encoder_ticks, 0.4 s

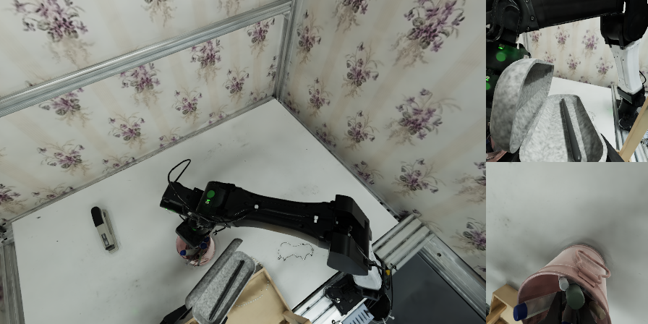R joints 41 123 108 -56 -12 22, 355 40 115, 12 37 -92, 36 -88 -31, 14. L joints -32 43 11 33 40 -3, 170 69 223, 31 -95 1, -95 -31 4, 65. Camera 151 1 757, 44 -28 -86, -54 -84 0
2520,3451,3273,1414,1906,2300,14,1684,2542,2171,2426,2500,2009,65

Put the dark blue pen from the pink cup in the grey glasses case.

2520,3452,3273,1415,1906,2300,0,1684,2542,2171,2426,2500,2009,25
